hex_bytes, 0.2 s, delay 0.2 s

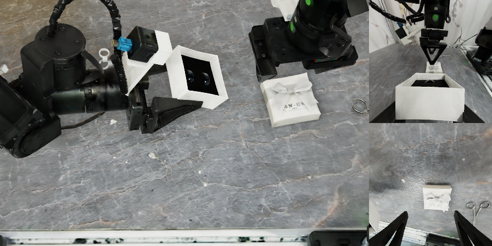R 135 607 367, -10 99 3, 98 9 18, 82. L -11 602 344, 96 21 19, 20 0 -98, 68. Camera 692, -2 91 42, 100 2 0

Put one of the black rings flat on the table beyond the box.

8317117D09C18057FB3DC800800800800800800527
